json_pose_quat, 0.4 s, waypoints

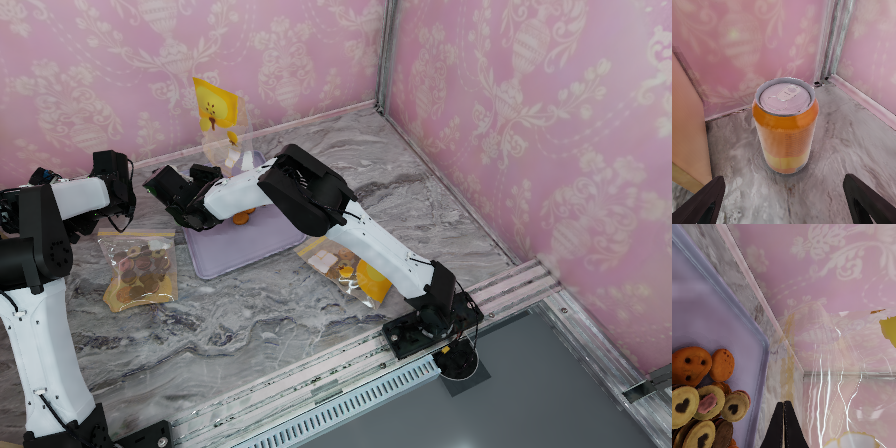R 515 0 108, 87 -43 -25, 11 -31 94, 2. L 527 354 90, 38 86 -34, 91 -41 -2, 85. Camera -200 -9 712, 58 -25 -78, -40 -92 -1
{"right": {"position": [0.515, 0.000, 0.108], "rotation": [0.479, 0.714, 0.337, 0.384], "gripper": 0.002}, "left": {"position": [0.527, 0.354, 0.090], "rotation": [0.318, -0.693, -0.438, -0.476], "gripper": 0.085}}

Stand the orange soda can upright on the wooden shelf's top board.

{"right": {"position": [0.499, -0.012, 0.121], "rotation": [0.510, 0.688, 0.269, 0.441], "gripper": 0.000}, "left": {"gripper": 0.086}}
